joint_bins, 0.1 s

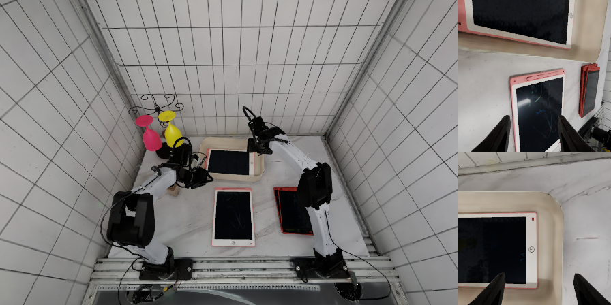R joints 27 130 124 -57 14 29, 506 -94 154, 49 -1 -87, -9 -100 -4, 71. L joints -8 93 60 -33 34 -21, 342 157 117, 24 -62 -75, -3 -78 63, 48. Camera -119 51 892, 63 0 -77, -1 -100 -1

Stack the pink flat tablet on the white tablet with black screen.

130 136 138 125 129 131 195 125 134 140 124 116 126 145
